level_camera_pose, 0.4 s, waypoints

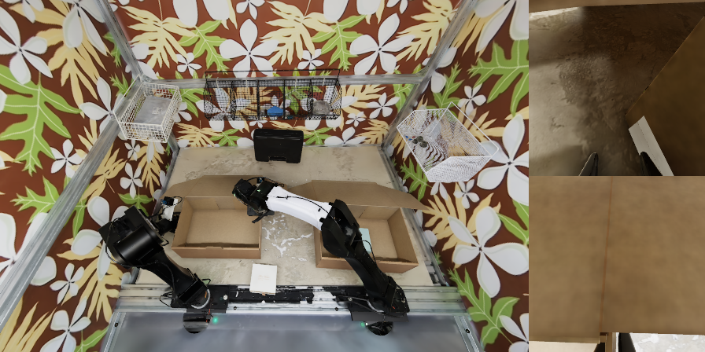R -40 802 419, -1 94 35, 100 1 0, 5. L -385 855 424, 41 57 71, 91 -18 -38, 34. Camera 878, -3 80 59, 100 4 0
R490700355499594535600501500005 L404714356541557571591482462034

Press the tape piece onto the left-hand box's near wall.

R490701354499594534600501500006 L406714357541556572591486460034
